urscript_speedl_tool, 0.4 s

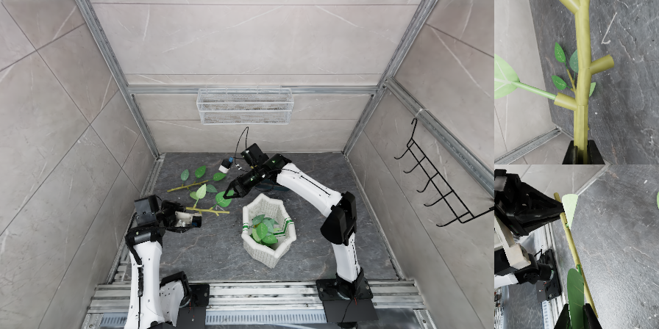R -70 652 409, -78 58 -24, 23 62 75, 11. L -244 698 378, 23 66 71, -13 75 -65, 9. Camera 902, 1 76 65, 100 -1 0

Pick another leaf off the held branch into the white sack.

speedl(in_tool([0.014, -0.019, -0.053, -0.13, 0.01, -0.03]), a=5) # right
rq_move(255) # right
speedl(in_tool([-0.001, 0.001, 0.005, 0.00, 0.00, 0.00]), a=5) # left
rq_move(255) # left
